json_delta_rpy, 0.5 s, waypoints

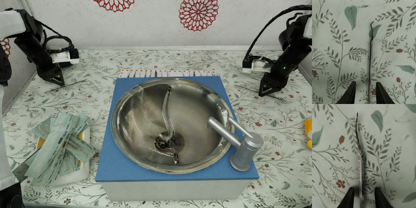R 459 -357 14, 9 16 -98, 85 -52 0, 32. L 493 402 30, 13 -18 -98, -87 -49 -3, 29. Camera -71 13 486, 70 3 -72, 3 -100 -2

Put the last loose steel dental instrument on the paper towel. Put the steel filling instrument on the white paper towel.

{"right": {"position": {"x": -3.0, "y": 4.2, "z": 1.0}, "rotation": {"roll": 2.1, "pitch": -0.7, "yaw": 0.7}, "grip": 0.35}, "left": {"position": {"x": -5.6, "y": -2.4, "z": -13.1}, "rotation": {"roll": -1.8, "pitch": 1.4, "yaw": -0.5}, "grip": 0.32}}
